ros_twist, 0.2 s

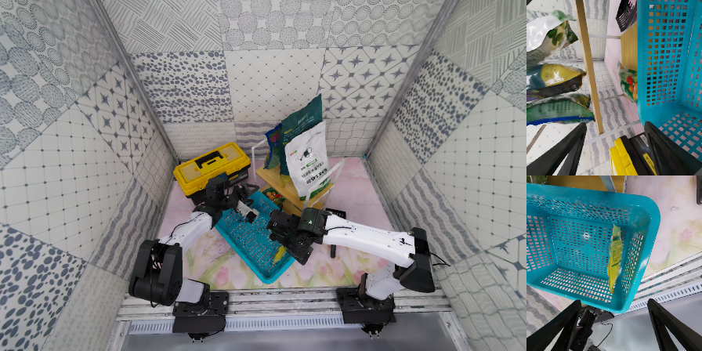R 143 -16 181, 14 15 -98, -61 -76 -21, 87. L 361 103 193, 49 -79 -37, -19 32 -93, 79. Camera -107 66 894, 63 -1 -78, -3 -100 -1

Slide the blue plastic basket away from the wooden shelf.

right_twist: {linear: {x: 0.022, y: -0.003, z: -0.027}, angular: {x: -0.01, y: 0.28, z: -0.33}}
right_gripper: {position: 0.088}
left_twist: {linear: {x: 0.000, y: 0.000, z: 0.000}, angular: {x: 0.00, y: -0.01, z: 0.00}}
left_gripper: {position: 0.079}
